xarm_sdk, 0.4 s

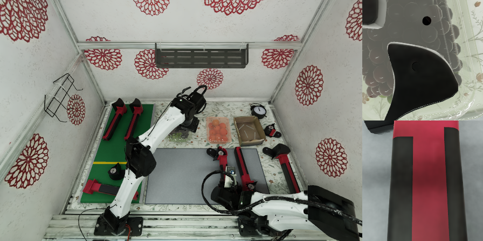R 188 -174 32, 79 -1 -61, -4 -100 -2, 36. L 420 24 176, 40 6 -91, -28 -94 -18, 78. Camera -133 32 892, 63 1 -77, 0 -100 -1
right.set_servo_cartesian([187.8, -173.6, 32.3, -177.8, -52.4, -3.8])
right.set_gripper_position(326)
left.set_servo_cartesian([420.3, 24.4, 176.1, -168.7, -21.1, -20.5])
left.set_gripper_position(713)

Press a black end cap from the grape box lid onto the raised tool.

right.set_servo_cartesian([187.8, -173.8, 32.4, -177.8, -52.4, -3.8])
right.set_gripper_position(0)
left.set_servo_cartesian([446.0, 23.7, 136.2, -169.1, -18.6, -21.2])
left.set_gripper_position(724)
